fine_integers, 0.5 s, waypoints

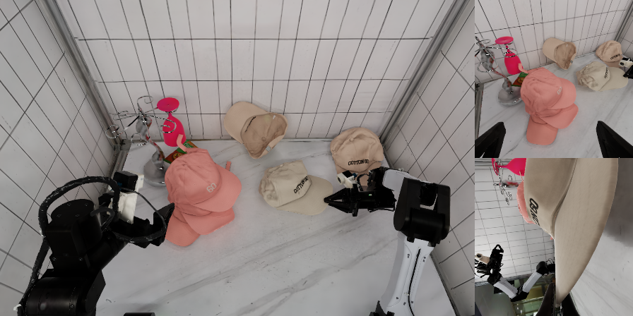R 378 -240 105, 9 98 -19, -5 -19 -98, 5. L 215 246 384, 86 -35 -38, -38 -93 0, 91. Camera -96 61 903, 64 0 -77, -1 -100 0
37801,-23996,10510,-17598,1084,-459,467,21491,24609,38374,24010,-4756,16097,9131

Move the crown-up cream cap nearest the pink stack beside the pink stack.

38665,-23840,12691,-17673,476,-1356,0,21495,24619,38376,24024,-4744,16098,9110
